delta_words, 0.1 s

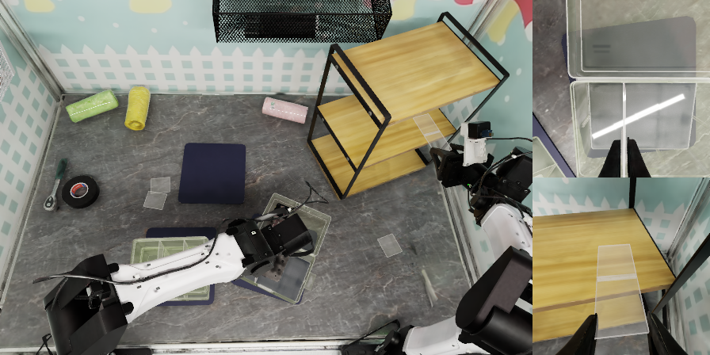R 447 682 448, -21 42 88, 97 0 23, 44. L 31 785 218, 11 96 25, 91 0 -41, 7. Camera 863, 4 88 47, 100 -4 0

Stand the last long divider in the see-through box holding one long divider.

R right 0 tipaway 0 close 44 L right 1 down 8 away 1 close 7
